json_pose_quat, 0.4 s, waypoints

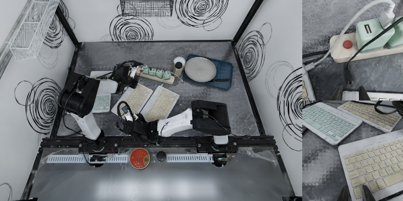R 135 154 69, 65 55 -52, 64 -77 -1, 21. L 396 127 47, 64 -36 -68, -49 -87 0, 22. Camera -168 28 854, 45 0 -89, -1 -100 -1
{"right": {"position": [0.135, 0.154, 0.069], "rotation": [0.172, -0.820, -0.296, -0.458], "gripper": 0.021}, "left": {"position": [0.396, 0.127, 0.047], "rotation": [0.103, 0.887, -0.231, 0.386], "gripper": 0.022}}

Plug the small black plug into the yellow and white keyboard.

{"right": {"position": [0.176, 0.212, 0.066], "rotation": [0.187, -0.810, -0.352, -0.431], "gripper": 0.022}, "left": {"position": [0.415, 0.122, 0.028], "rotation": [0.041, 0.910, -0.103, 0.399], "gripper": 0.019}}
